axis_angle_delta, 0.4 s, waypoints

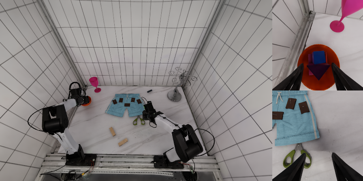R 328 -178 69, 55 6 -83, 7 -100 -3, 65. L 473 428 73, 62 17 -76, 26 -97 0, 68. Camera -124 -89 880, 67 2 -74, 2 -100 -1

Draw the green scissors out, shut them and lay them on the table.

right position: -4.3 5.2 -1.1; rotation: -0.16 0.99 0.01 18.7; gripper: 6.5
left position: -0.4 -0.3 1.6; rotation: 0.01 0.77 -0.64 1.3
